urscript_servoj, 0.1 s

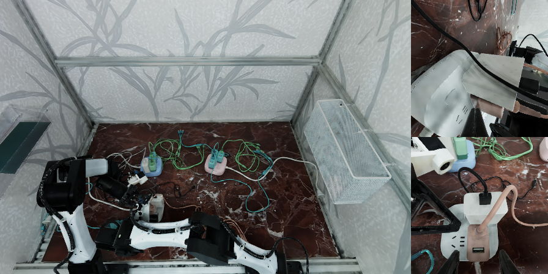R joints 83 137 112 -62 48 85, 189 144 79, 74 -7 -67, -8 -100 1, 47. L joints 3 117 63 -71 52 40, 237 183 59, -32 -81 -50, -15 -48 87, 0. Camera -113 -64 902, 64 -1 -77, -1 -100 0
servoj([1.4455, 2.3859, 1.9512, -1.0790, 0.8381, 1.4801]) # right
rq_move(127) # right
servoj([0.0576, 2.0483, 1.1076, -1.2470, 0.9138, 0.7013]) # left
rq_move(255) # left

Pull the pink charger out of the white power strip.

servoj([1.4075, 2.4080, 1.9142, -0.9831, 0.8256, 1.4188]) # right
rq_move(128) # right
servoj([0.0445, 2.0995, 1.0817, -1.1229, 0.9366, 0.6639]) # left
